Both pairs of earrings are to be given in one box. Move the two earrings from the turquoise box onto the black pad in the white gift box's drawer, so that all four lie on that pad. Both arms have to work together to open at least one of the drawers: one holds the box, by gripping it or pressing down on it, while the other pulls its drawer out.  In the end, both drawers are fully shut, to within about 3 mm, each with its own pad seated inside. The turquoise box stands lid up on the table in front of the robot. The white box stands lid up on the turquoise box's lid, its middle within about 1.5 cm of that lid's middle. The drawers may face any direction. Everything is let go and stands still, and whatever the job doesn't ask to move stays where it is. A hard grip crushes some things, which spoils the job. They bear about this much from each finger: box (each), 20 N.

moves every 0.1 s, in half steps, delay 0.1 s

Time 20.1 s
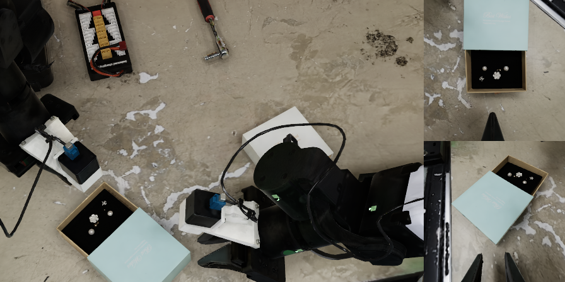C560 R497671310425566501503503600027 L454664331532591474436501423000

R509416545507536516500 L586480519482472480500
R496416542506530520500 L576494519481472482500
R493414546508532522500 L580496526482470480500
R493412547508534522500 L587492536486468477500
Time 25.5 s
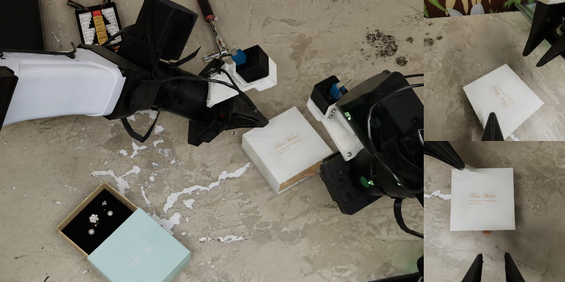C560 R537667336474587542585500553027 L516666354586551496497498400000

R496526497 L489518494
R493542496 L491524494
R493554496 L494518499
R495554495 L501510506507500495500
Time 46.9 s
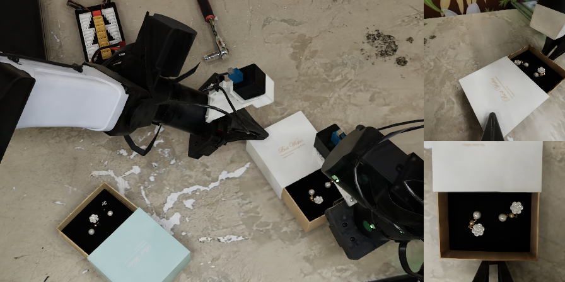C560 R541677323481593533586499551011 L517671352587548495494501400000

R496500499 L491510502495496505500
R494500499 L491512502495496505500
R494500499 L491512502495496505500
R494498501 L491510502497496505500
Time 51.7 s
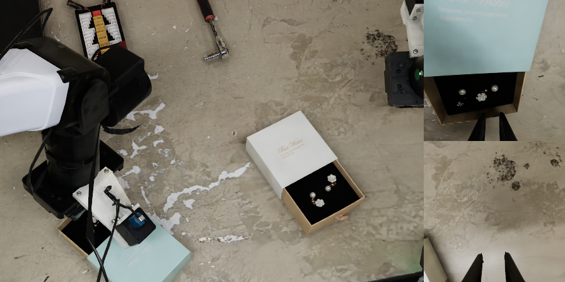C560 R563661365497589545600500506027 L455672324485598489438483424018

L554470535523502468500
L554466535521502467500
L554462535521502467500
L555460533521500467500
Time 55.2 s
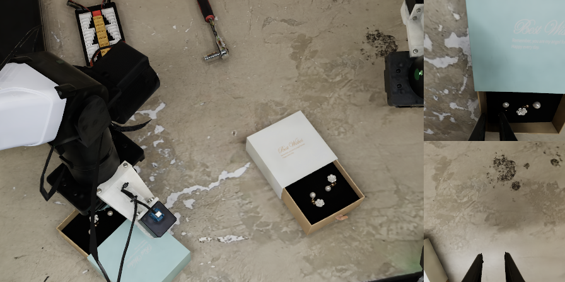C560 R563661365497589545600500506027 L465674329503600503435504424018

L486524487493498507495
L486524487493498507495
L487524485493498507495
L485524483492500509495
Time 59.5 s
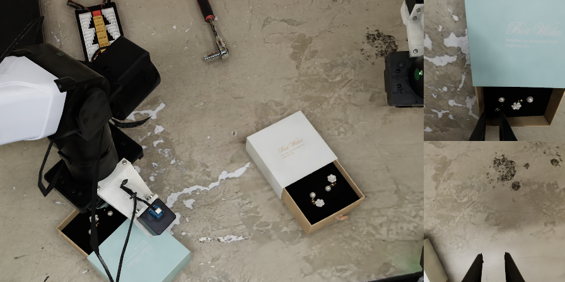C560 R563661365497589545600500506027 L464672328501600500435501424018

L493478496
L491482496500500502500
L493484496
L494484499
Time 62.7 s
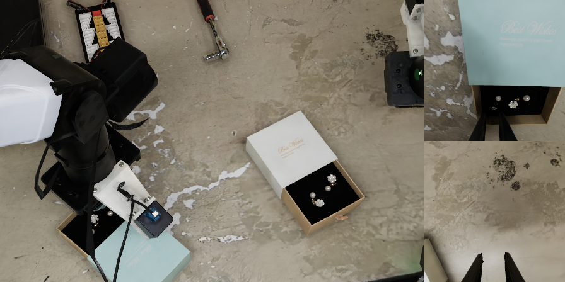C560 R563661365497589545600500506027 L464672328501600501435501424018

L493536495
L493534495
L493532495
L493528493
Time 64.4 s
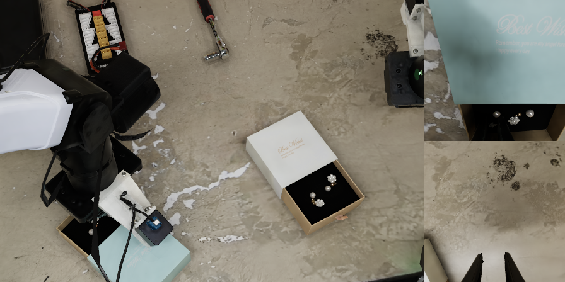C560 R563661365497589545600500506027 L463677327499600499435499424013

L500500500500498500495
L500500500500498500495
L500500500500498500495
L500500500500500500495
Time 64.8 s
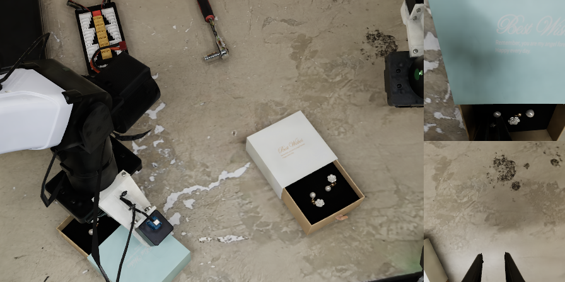C560 R563661365497589545600500506027 L463677327499600499435499424010

L500500500500500500509
hold
hold
hold
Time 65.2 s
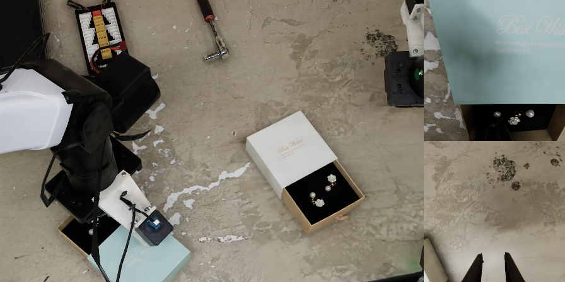C560 R563661365497589545600500506027 L463677327499600499435499424011

L500488500
L500476500
L500450500
L500426500
L507408504503498496500
L512398502503494496500
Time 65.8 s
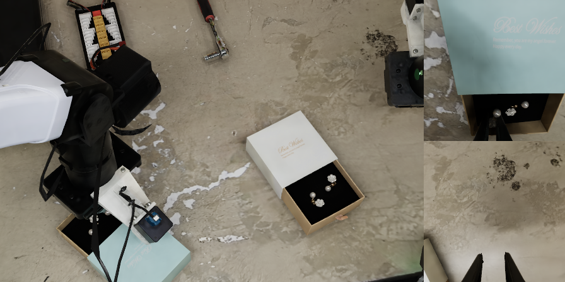C560 R563661365497589545600500506027 L463673328498600498435497424011

L531418496499484494500
L551440490495474493500
L572464486492464490500
L591480483488456487500
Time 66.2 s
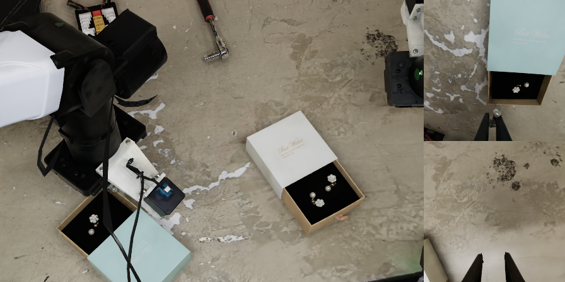C560 R563661365497589545600500506027 L468662330500600501441501419011

L570492485488462489500
L574492488488458487500
L581488492491456486500
L572486496493464486500
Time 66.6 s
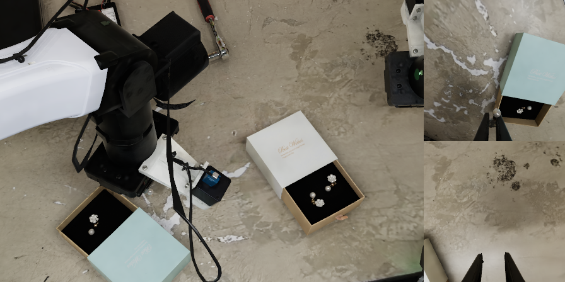C560 R563661365497589545600500506027 L478662329504600497456499410011

L581486494495462485500
L587486493495458485500
L578486499497464485500
L588486499497462483500
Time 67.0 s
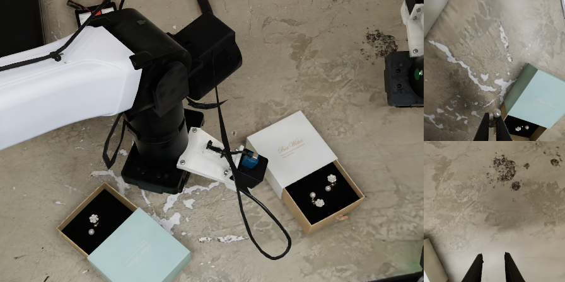C560 R563661365497589545600500506027 L488662329507600497473499404011

L592488500498458481500
L581486502497464483500
L587486501498462481500
L594486500500458480500
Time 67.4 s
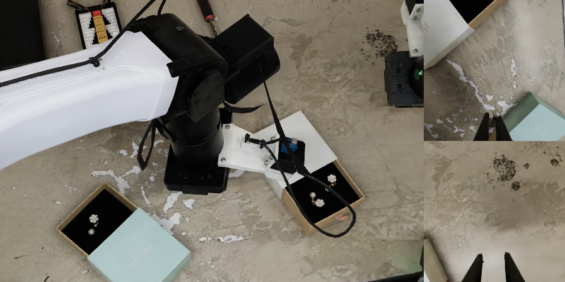C560 R563661365497589545600500506027 L499663329512599498490499400011

L583484502500466482500
L591486502502464480500
L597484503502458480500
L583484504502464482500
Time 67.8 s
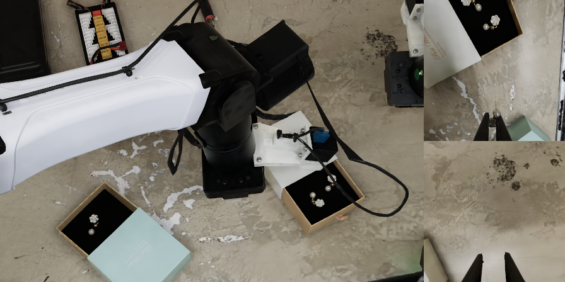C560 R563661365497589545600500506027 L509663328517599500508499400011

L589484505504462482500
L592484508505458483500
L578484509505464485500
L576488507507466485500
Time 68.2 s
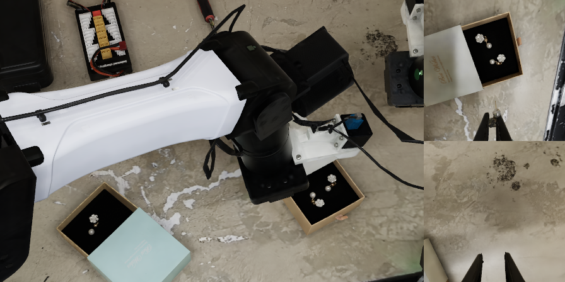C560 R563661365497589545600500506027 L520663328522598504525499403011

L570488508507466487500
L573488512509466485500
L561488512509474487500
L547494509506480489500
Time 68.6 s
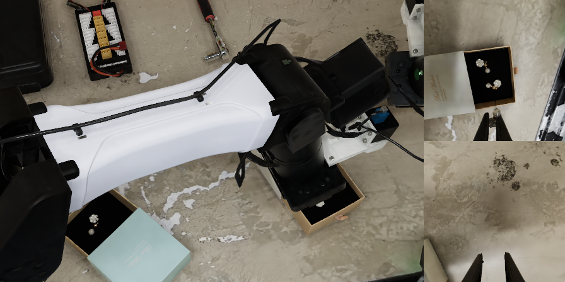C560 R563661365497589545600500506027 L529664328524597509539499408011

L541498510506484489500
L539500510508486489500
L539500508508488489500
L540498506508490489500
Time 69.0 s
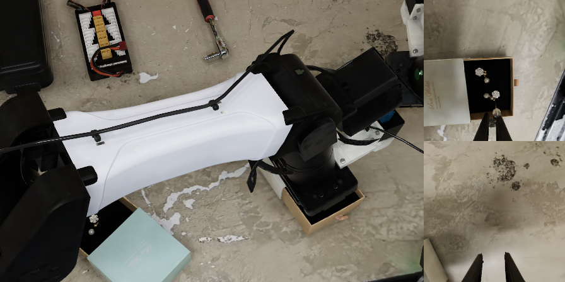C560 R563661365497589545600500506027 L532666329524597511546499411011

L535494507508492489500
L531496508508494491500
L527496509508496491500
L525498507506498491500
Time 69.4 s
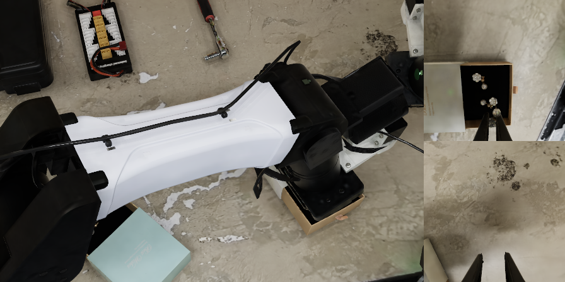C560 R563661365497589545600500506027 L534668329524596513549499413011

L524496505505500493500
L522496504505500493500
L518496502505500495500
L518494502505500495500
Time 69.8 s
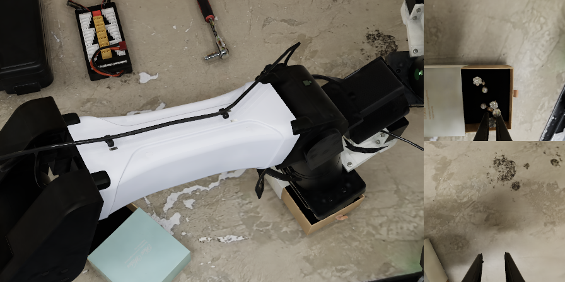C560 R563661365497589545600500506027 L535669329525596513549499413011

L518494502505500495500
L518496502505500495500
L516496501505500495500
L512494502
L507496504
L503496505
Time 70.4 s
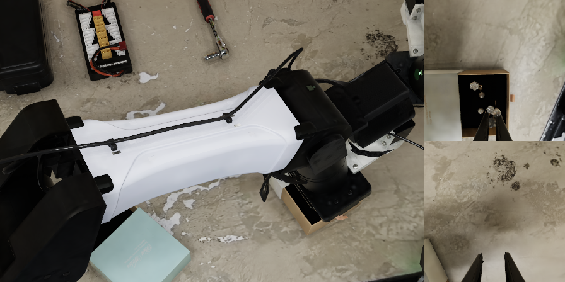C560 R563661365497589545600500506027 L536668329527595515549500413011

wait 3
L504502501
L508506502
L512512500
L515516499
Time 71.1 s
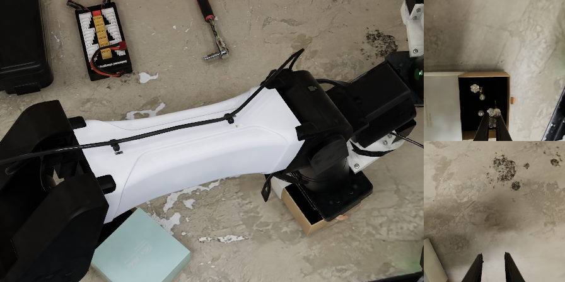C560 R563661365497589545600500506027 L537669330527595516550500413011

L511518498
L509518498
L504510499
L502512498
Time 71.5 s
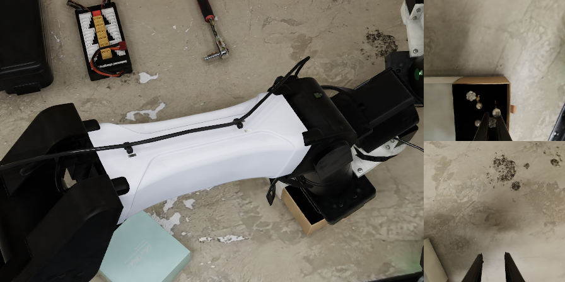C560 R563661365497589545600500506027 L539672330527595516550500413011

L499518496
L497524495
L493528495
L491530492
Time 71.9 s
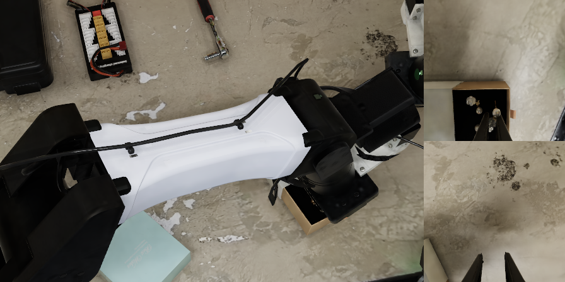C560 R563661365497589545600500506027 L540672330529594517550500413011

L491528492
L491522492
L493518493
L491516492
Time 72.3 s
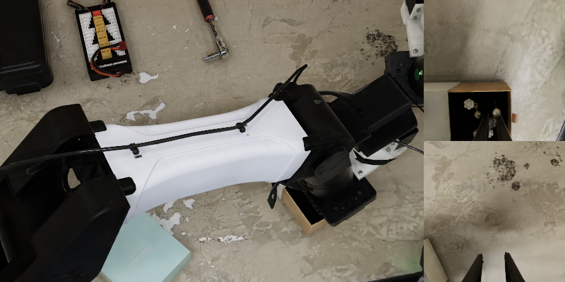C560 R563661365497589545600500506027 L540674330529594517550500413011

L491516492
L491516492
L493512495
L497506495498500502514
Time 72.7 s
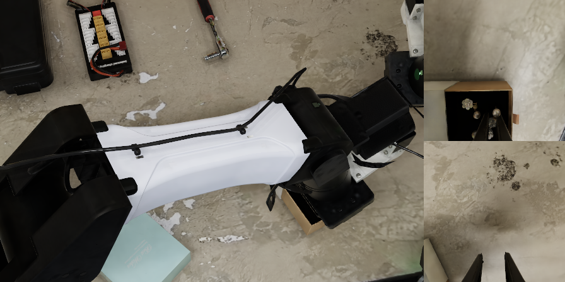C560 R563661365497589545600500506027 L539675330528595516550500413011

L496504497498500502506
L496502497
hold
hold
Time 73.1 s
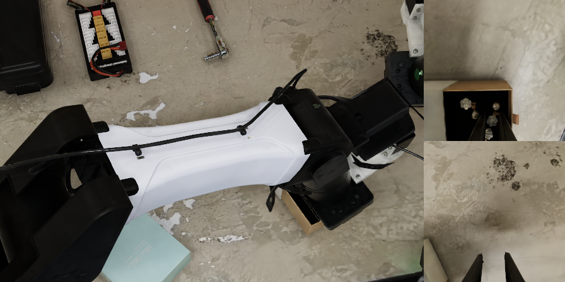C560 R563661365497589546600500506027 L539676330528595516550500413017

hold
hold
hold
hold
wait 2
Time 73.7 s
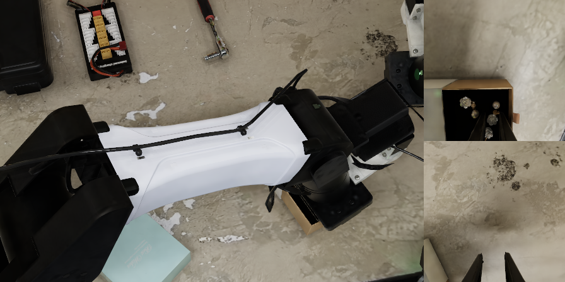C560 R563661365497589546600500506027 L539676330527595516550500413017

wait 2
L502486502
L502472502
L504446503
L507420504
L499410504503498496508
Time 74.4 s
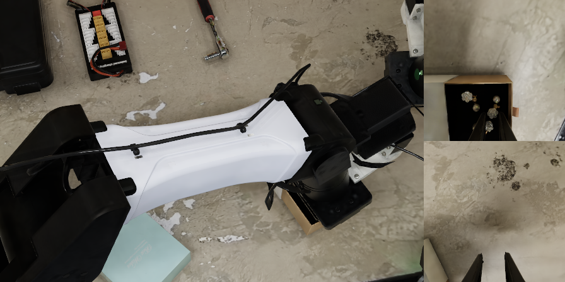C560 R563661365497589546600500506027 L538673329526596515550500413017

L488414500500494498508
L452436495497482504505
L430440494497470504500
L442442497500474500500
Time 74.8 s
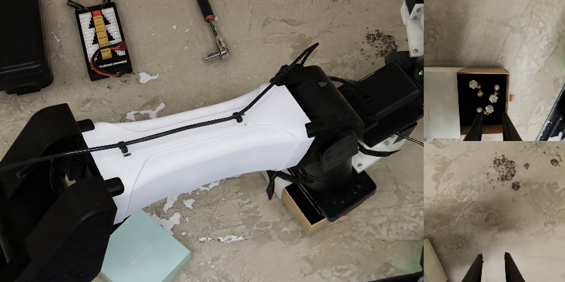C560 R563661365497589546600500506027 L535668328522597513553500415024

L436442504502470498500
L431448511504464499500
L426458512504464501500
L424454513504462499500
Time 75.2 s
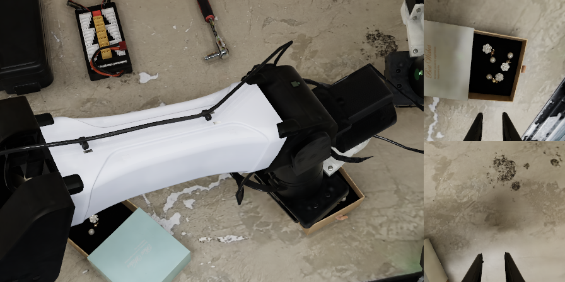C560 R563661365497589546600500506027 L524666325515598512564500423024

L420454511504460499500
L427458510502462498500
L425458510502462498500
L421460509502460498500
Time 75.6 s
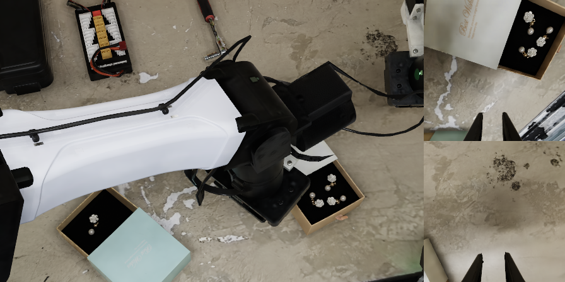C560 R563661365497589546600500506027 L512665325510599512577500436024

L422464505502464500500
L419462506502462500500
L415464506500460500500
L420468502500464500500
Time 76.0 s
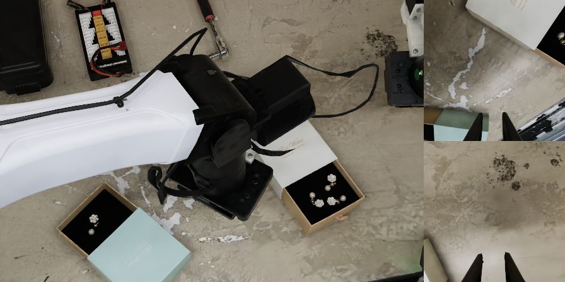C560 R563661365497589546600500506027 L500664324505599510587501451024

L416470502498462502500
L414470499498460500500
L421472497498464500500
L416472493496464499500
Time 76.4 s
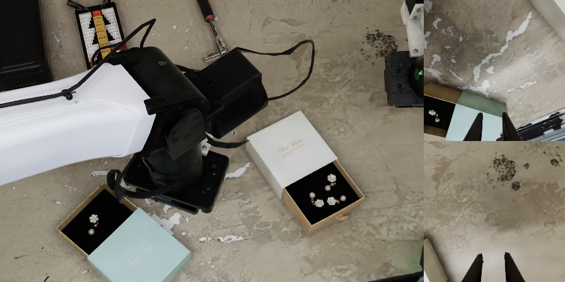C560 R563661365497589546600500506027 L488663324501600508595502469024

L416472491494462499500
L422476491494466499500
L420482490492466498500
L427486488492468498500
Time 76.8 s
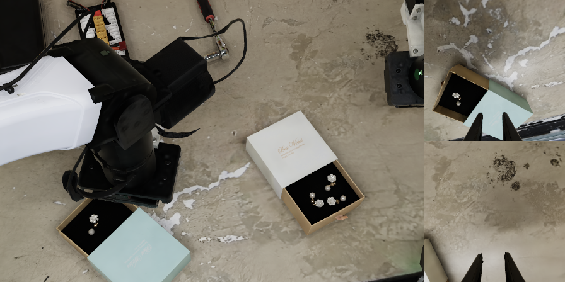C560 R563661365497589546600500506027 L475662324498600504599502487024

L431488486492470498500
L451486488496478497500
L465492491498484498500
L473500493499488496500
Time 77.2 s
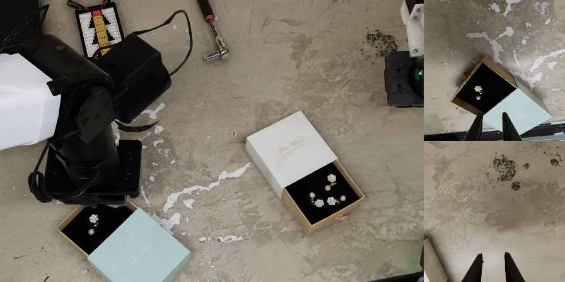C560 R563661365497589546600500506027 L465663323497600499600503501024

L474504495501490496500
L480502498503490496500
L487496502505492495500
L491492504505494493500
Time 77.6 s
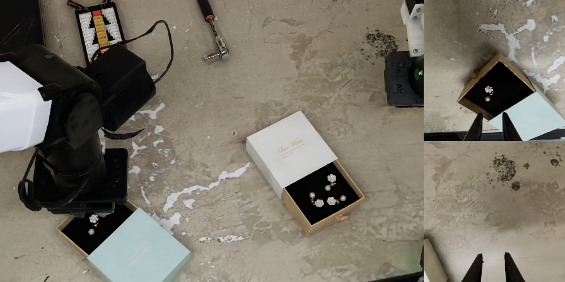C560 R563661365497589546600500506027 L461667321496600496600504506024

L493494505505494493500
L495496505505496495500
L499496506507498495500
L499494504507498495500
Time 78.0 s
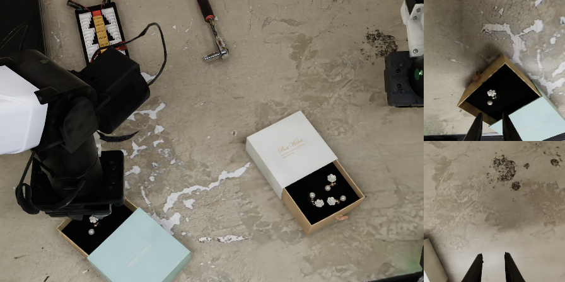C560 R563661365497589546600500506027 L461668321497600496600503508024

L497490504505498497500
L497486504505498497500
L499486506505498497500
L499486506505498497500
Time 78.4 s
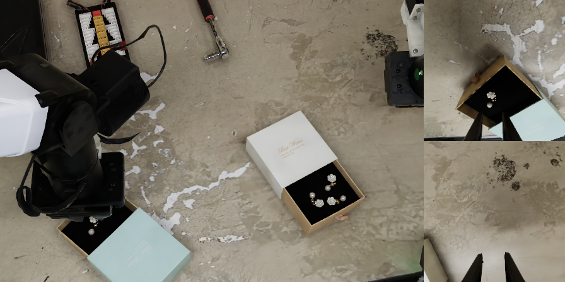C560 R563661365497589546600500506027 L461669321497600496600503508024

L499486506505498497500
L497486504505500497500
L499486504
L500492502
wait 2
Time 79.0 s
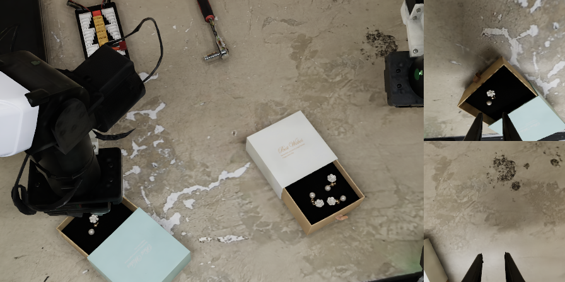C560 R563661365497589546600500506027 L461667322499600499600501509024

hold
L498506500
L498512500
L496518499
L496526501
L498528502
L500530502
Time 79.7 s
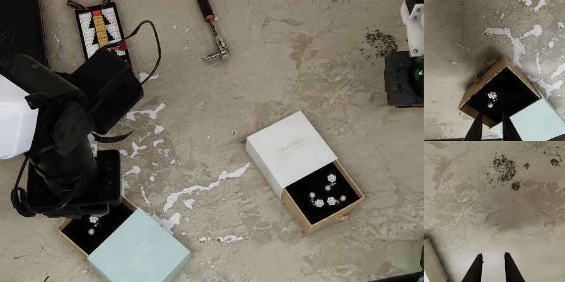C560 R563661365497589546600500506027 L460669322499600499600501509024

L502532502
L500534500
L502534500
L502532500
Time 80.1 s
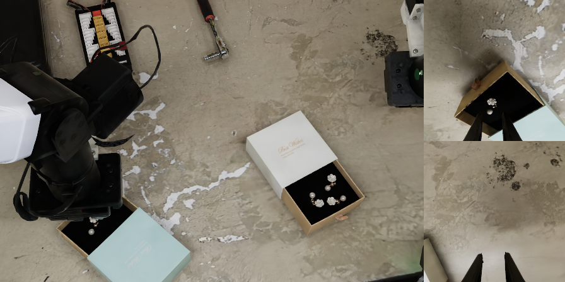C560 R563661365497589546600500506027 L460671322500600499600500509024

L502532502
L500532500
L498530500
L498528498
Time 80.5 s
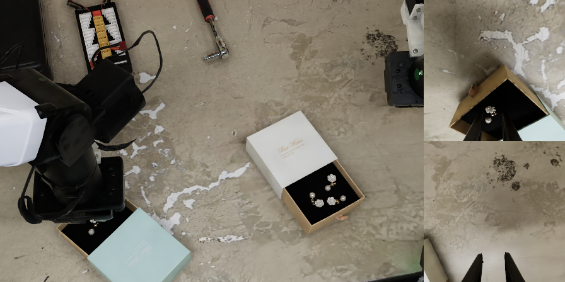C560 R563661365497589546600500506027 L460674322500600499600500509024

L498524500
L498520498
L498518498
L496518497
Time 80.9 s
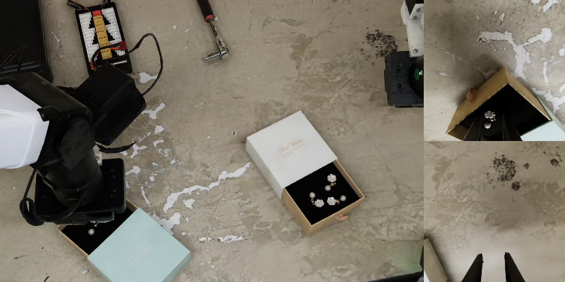C560 R563661365497589546600500506027 L461675323500600500600500509024

L497516495
L497518495
L497514495497502504495
L498508498500500502495
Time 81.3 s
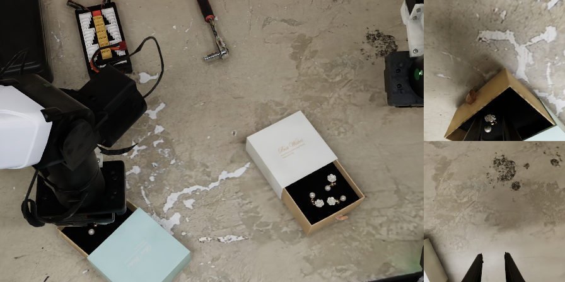C560 R563661365497589546600500506027 L460676322499600499600501509024

L498502500500500500495
L500500500500500500495
L500500500500500500495
L500500500500500500495
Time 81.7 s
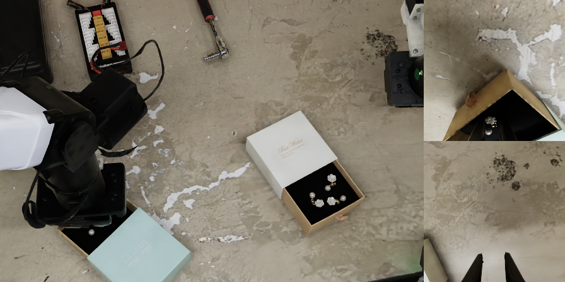C560 R563661365497589546600500506027 L460677322499600498600501509017

L500500500500500500495
L500500500500500500495
L500500500500500500495
L500500500500500500495
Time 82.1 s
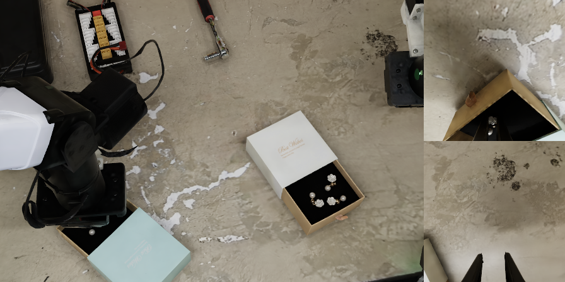C560 R563661365497589546600500506027 L460677322499600498600501509011

L500500500500500500495
L500500500500500500495
L500500500500500500509
hold
